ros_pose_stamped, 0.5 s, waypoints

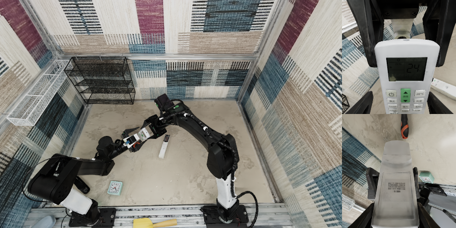R 324 59 218, -5 73 -68, -69 -52 -50, 55. L 344 97 168, 63 -78 -7, -69 -51 -52, 75. Camera -114 -61 890, 64 0 -77, -2 -100 -1
right_pose: {position: {x: 0.3242, y: 0.0593, z: 0.2175}, orientation: {x: -0.855, y: 0.334, z: 0.168, w: 0.360}}
right_gripper: {position: 0.0546}
left_pose: {position: {x: 0.3436, y: 0.0965, z: 0.1680}, orientation: {x: 0.550, y: -0.482, z: 0.672, w: 0.118}}
left_gripper: {position: 0.0750}

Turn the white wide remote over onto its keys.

right_pose: {position: {x: 0.3253, y: 0.0602, z: 0.2213}, orientation: {x: -0.854, y: 0.332, z: 0.166, w: 0.364}}
right_gripper: {position: 0.0356}
left_pose: {position: {x: 0.3073, y: 0.1648, z: 0.1705}, orientation: {x: 0.636, y: -0.419, z: 0.638, w: 0.119}}
left_gripper: {position: 0.0757}
